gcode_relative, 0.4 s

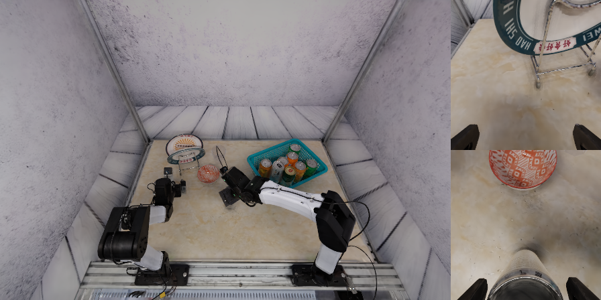R 303 39 127, 45 31 -84, 57 -82 0, 72. L 384 325 82, 87 9 -48, 8 -100 -6, 88. Camera -125 53 898, 66 1 -75, 0 -100 -1

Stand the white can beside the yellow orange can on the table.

T1 G91 G1 X8.4 Y-17.7 Z65.0 A0.0 B0.1 C-1.3 S67.8
